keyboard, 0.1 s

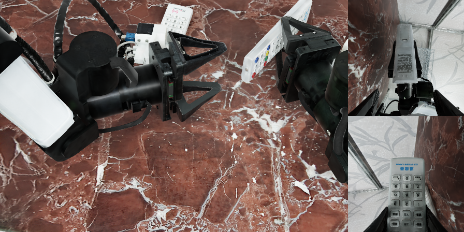R 171 587 476, -32 15 94, -3 99 -17, 49. L 57 569 400, 95 7 32, 2 -99 17, 77. Camera 700, 0 87 49, 100 0 0

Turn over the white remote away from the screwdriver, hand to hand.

R> x42 L> d5 f1 w1 x1
